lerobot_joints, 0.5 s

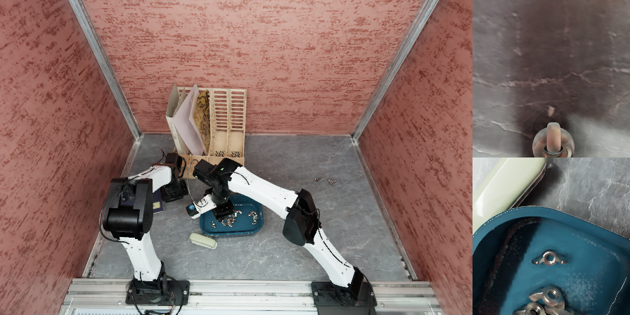R joints 57 138 135 -80 -10 -61, 244 123 109, -8 18 -98, 88 47 2, 59. L joints -2 106 64 -39 -4 -21, 351 300 21, 15 7 -99, 32 -95 -2, 5. Camera -135 51 896, 63 0 -78, 1 -100 0
{"right_j1.pos": 57.2, "right_j2.pos": 138.1, "right_j3.pos": 135.0, "right_j4.pos": -80.2, "right_j5.pos": -9.7, "right_j6.pos": -60.7, "right_grip.pos": 66, "left_j1.pos": -2.3, "left_j2.pos": 106.3, "left_j3.pos": 64.0, "left_j4.pos": -39.3, "left_j5.pos": -4.3, "left_j6.pos": -20.9, "left_grip.pos": 6}

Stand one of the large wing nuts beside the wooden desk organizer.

{"right_j1.pos": 57.2, "right_j2.pos": 139.7, "right_j3.pos": 135.5, "right_j4.pos": -80.4, "right_j5.pos": -10.0, "right_j6.pos": -61.4, "right_grip.pos": 67, "left_j1.pos": -2.3, "left_j2.pos": 105.8, "left_j3.pos": 63.8, "left_j4.pos": -38.2, "left_j5.pos": -3.6, "left_j6.pos": -19.7, "left_grip.pos": 1}
